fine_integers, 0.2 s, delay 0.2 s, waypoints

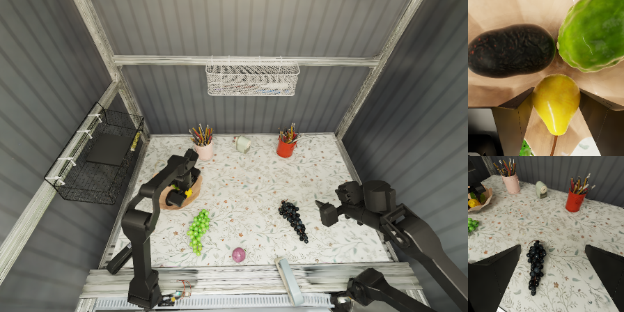R 248 -252 258, 71 34 -62, 43 -90 0, 86. L 395 288 47, 6 13 -99, 92 -39 1, 48. Camera -68 75 882, 63 -1 -78, -2 -100 0
24781,-25177,25783,-26021,-5840,-12589,8600,39510,28848,4714,-25499,-16879,-1948,4795

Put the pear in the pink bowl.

24924,-24054,22669,-26070,-5809,-12567,8600,39409,28846,5012,-25566,-16785,-1915,6873
